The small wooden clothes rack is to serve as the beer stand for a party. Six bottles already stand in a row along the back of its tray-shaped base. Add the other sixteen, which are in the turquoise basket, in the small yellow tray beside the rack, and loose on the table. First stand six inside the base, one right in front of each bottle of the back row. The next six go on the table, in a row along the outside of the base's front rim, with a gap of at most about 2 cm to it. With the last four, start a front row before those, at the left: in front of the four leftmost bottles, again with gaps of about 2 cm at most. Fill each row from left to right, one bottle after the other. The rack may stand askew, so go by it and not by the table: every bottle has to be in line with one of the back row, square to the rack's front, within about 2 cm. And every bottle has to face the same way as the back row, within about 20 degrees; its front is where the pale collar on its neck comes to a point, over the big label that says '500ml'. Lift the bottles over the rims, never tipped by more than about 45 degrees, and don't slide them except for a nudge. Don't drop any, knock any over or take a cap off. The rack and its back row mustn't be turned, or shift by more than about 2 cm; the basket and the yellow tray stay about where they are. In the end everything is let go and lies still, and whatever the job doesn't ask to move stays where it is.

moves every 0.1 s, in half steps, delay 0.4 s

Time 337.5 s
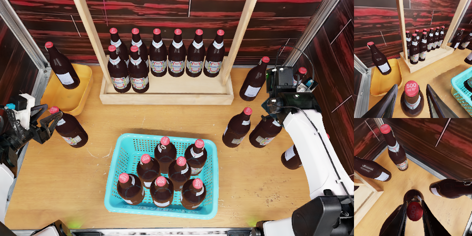C562 R591662344549578538561500421029 L409659343546525585588500452056

R497520492 L499514506497500500485
R496520491494500505490 L501514504497500500492
R494520489494500505490 L500514503
R493520490494500505490 L501514502
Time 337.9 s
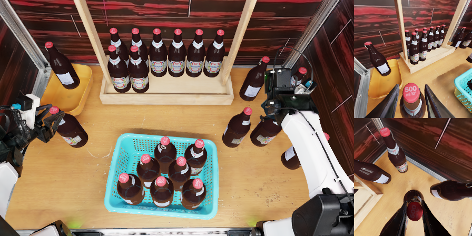C562 R592662345552575540560501420029 L410661345546524585588502452046

R493520490494500505490 L501514502
R494520492494500505490 L501510502497500500486
R494520492492500506490 L501506502499500498486
R494520492491498504490 L498502501500500500492
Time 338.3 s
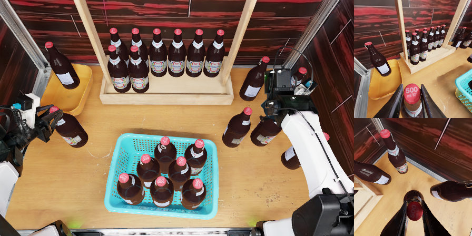C562 R592662345553575540559501420029 L410661345546524585588502452035

R494518492491498504490 L498502501500500500492
R494518492491498504490 L498502501500500500492
R494518492492498503490 L500486503507500502472
R494518492492498503490 L501474504511502504490
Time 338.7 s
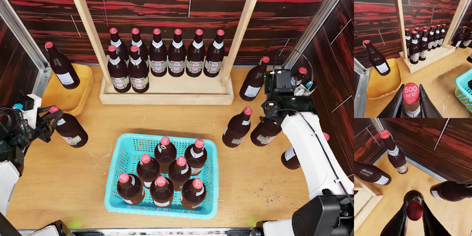C562 R593662345553574540559502419029 L410663345547525585587501452029

R494518492492498503490 L499466506515502507490
R494518492492498503490 L499466506514502505490
R495518494492498503490 L499466506514502505490
R495516494492498503490 L499466506514502505490
R495516494492498503490 L499466506514502505490
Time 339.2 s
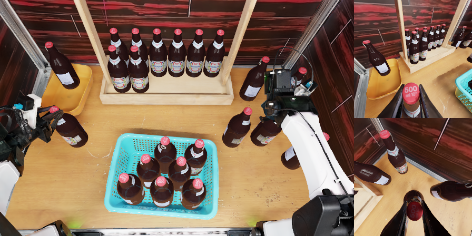C562 R593662345553574540559502419029 L410663345547525585587501452029

R495516494492498503490 L499466506514502505490
R495516494492500503490 L501466504514502505490
R495516494492500503490 L501468504514502505490
R495516494492500503490 L501468504512504506490
R495516494492498503490 L501468504513504508490
R495516494492498503490 L502470503513504508490
R495516494492498503490 L502470503512504506490
R495516494492498503490 L502470503512504506490
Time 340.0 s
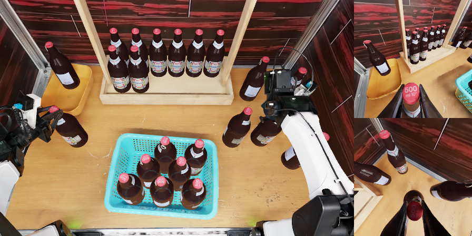C562 R593662345553574540559502419029 L410663346546525585588501452029

R495516494492498503490 L502462503509502506490
R495516494492498503490 L501458502508500504490
R495516494492498503490 L501454502504498502490
R495516494492498503490 L503454500
R495516494492498503490 L508458501500496500490
R495516494492498503490 L511466502497494500490
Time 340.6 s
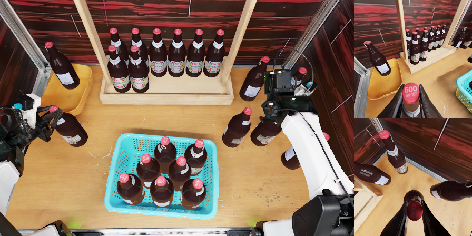C562 R593662345553574540559502419029 L410662346546524585588502452029

R495516494492498503490 L512472503493492498490
R495516494492498503490 L507476502495492496490
R495516494492498503490 L498476501499494498490
R495516494492498503490 L496476501
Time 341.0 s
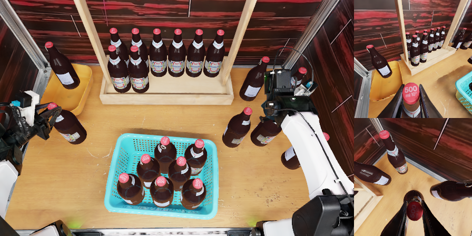C562 R593662345553574540559502419029 L411659346546524586588503452029

R495516494492498503490 L496476501
R495516494492498503490 L496476501
R495516494492498503490 L496474501
R495516494492498503490 L497476500
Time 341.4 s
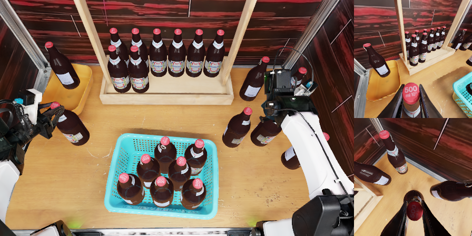C562 R593662345553574540559502419029 L413659346545526585588500453029

R495516494492498503490 L498480501
R495516494492498503490 L498490501
R495516494492498503490
R495516494492498503490 L500506500
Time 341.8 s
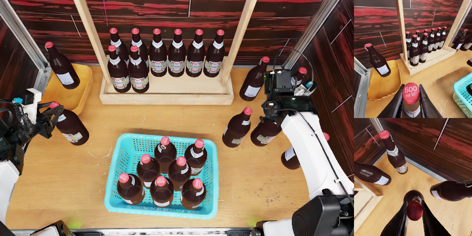C562 R593662345553574540559502419029 L412657346544526586589500454029

R495516494492498503490 L500506500
R495516494492498503490 L500504500
R495516494492498503490
R495516494492498503490
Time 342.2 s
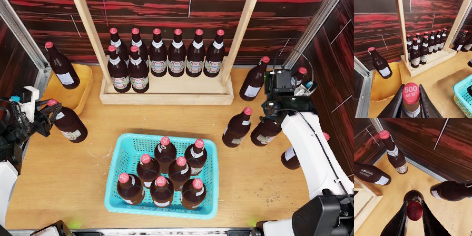C562 R593662345553574540558502419029 L412655347544524587589502455029

R495516494492498503529 L508494504500498500490
R495516494492498503529 L516484511500496500490
R497514492491498502525 L533466525503492500490
R503496500 L548448534507490502490
R504470502504498492500 L555434541511486502490
R502456503506496491500 L553430545514482502490
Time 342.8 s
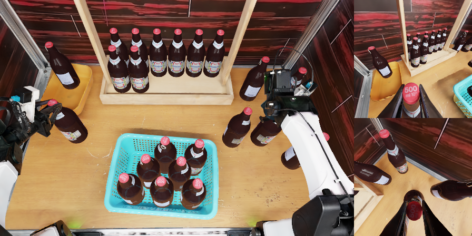C562 R592663344552576540559502419043 L412655347543525587589501455029

R500446503507496490500 L542434546513478500490
R492430499509496488500 L540434550514476499490
R487420492509498488500 L538434554517474500490
R488416487507498490500 L534438557517474500490
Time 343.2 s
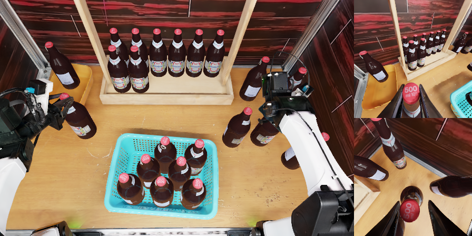C562 R591667343550579536559500419056 L423651351543526587590501456029

R487412480509498488500 L538444561516474498490
R486410471510496487500 L538446564515472497490
R487418470510494487500 L530444560516474498490
R497422480514490485500 L531438559518474497490
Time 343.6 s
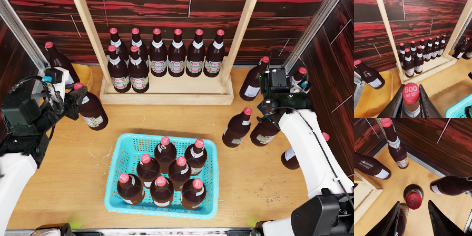C562 R588661343549578538561499421056 L434645356539524589591502459029

R508430491515486484500 L534432559519472496490
R510440497515486484500 L525440554519474496490
R523448521519478481500 L532440553516476495490
R533458541522470476500 L536442553515474494490
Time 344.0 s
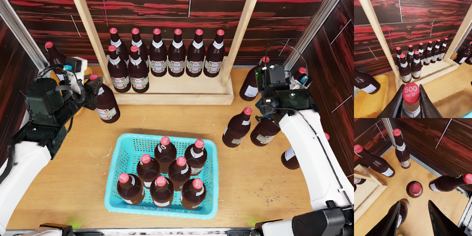C562 R584654341549577541564499424056 L443642362535525590593501464029

R528464541520474480500 L523444548516476495490
R537466557525470479500 L527440547518476494490
R540462575529464481500 L530440547517476493490
R534464562527470485500 L516446543515476494490
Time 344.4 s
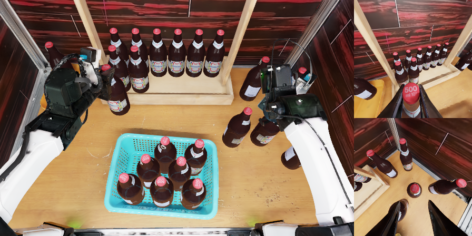C562 R584648340549573548571499429056 L453638369530524592595501469029

R534460569529468486500 L522444543517478493490
R531458576531464485500 L526444543515478494490
R538466581533464483500 L532442551515476494490
R545466584533464483500 L541440552515476494490
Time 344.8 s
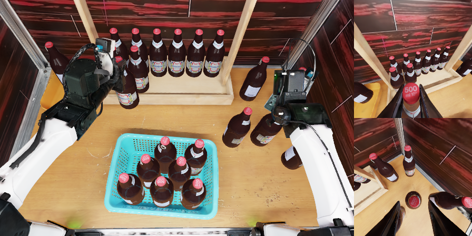C562 R591650346547568556578497438056 L462635374526523594596501473029

R539470586533464483500 L537440547516476491490
R535472584531464485500 L530442545514476492490
R533470578531466485500 L522448543512476493490
R530466575531468485500 L518454544511476494490
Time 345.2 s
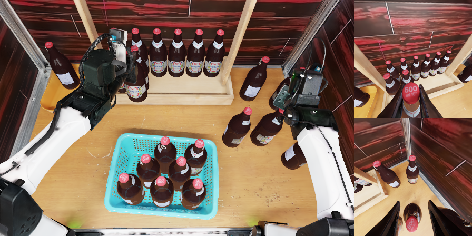C562 R598651353541561567586499448056 L469632380522523595597501477029

R528466569528470484500 L514462542509476496490
R528466564528472484500 L515470541508478497490
R524464559527474485500 L514476539506480498490
R524460557528476487500 L511480539506482498490
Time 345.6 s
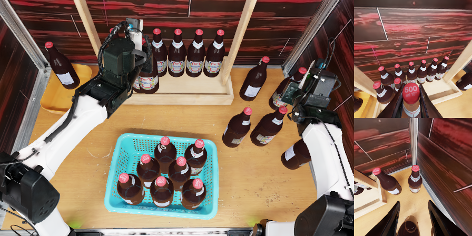C562 R605653363533555577592501460056 L479628386520521596598500480029

R522454553528478487500 L507484537506484498490
R522448551528480487500 L503486535504486499490
R515440541527484485500 L496482525506486498490
R515438537527486485500 L494482522506486498490
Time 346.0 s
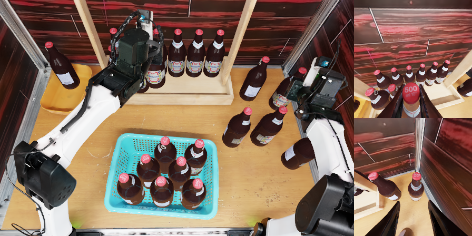C562 R610656370526551582595501470056 L485627392516523596599500483029

R513440535525488487500 L494480519508486497490
R517444533523490488500 L495478521509486498490
R518448531520492487500 L495480521509486498490
R516450528520492487500 L497482520509488498490
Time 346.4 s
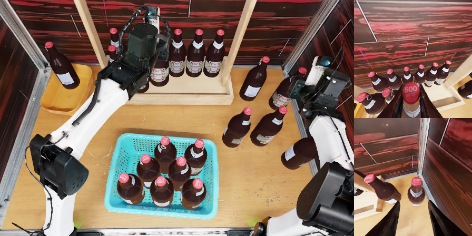C562 R612658375519547586597502477056 L488629396516526595599500484029

R515448527520492487500 L495482516509488498490
R515448527520492487500 L492482516509488498490
R516448525520494487500 L493480515509488498490
R514448522518494487500 L492476513510488497490
